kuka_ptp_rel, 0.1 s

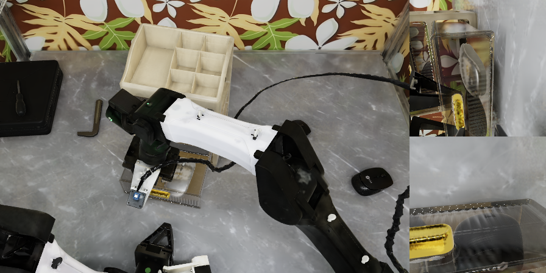R joints 56 137 124 -67 -4 -111, 270 128 68, 5 20 -98, 23 95 20, 62. L joints -96 91 15 16 -74 32, 139 84 56, 94 -23 -25, -24 7 -97, 21. Camera -125 4 779, 57 0 -82, 0 -100 0

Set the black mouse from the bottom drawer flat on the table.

R: PTP_REL {A1 0.04, A2 0.09, A3 -0.69, A4 1.33, A5 0.00, A6 0.03}
R: GRIP(61.9)
L: GRIP(21.0)
